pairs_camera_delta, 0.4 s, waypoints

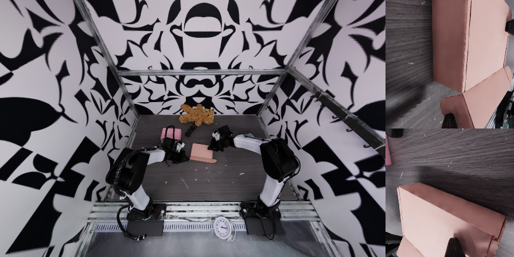R 117 141 844, -59 37 72, 80 40 45, 0. L -35 210 804, 74 34 58, 68 -39 -63, 0. Camera 802, 0 -62 -78

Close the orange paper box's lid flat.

R: position x=+4 y=+9 z=+7 rotation rx=-1.5 ry=+1.1 rz=-0.9 | L: position x=-3 y=+0 z=+0 rotation rx=-0.1 ry=-0.3 rz=+0.0
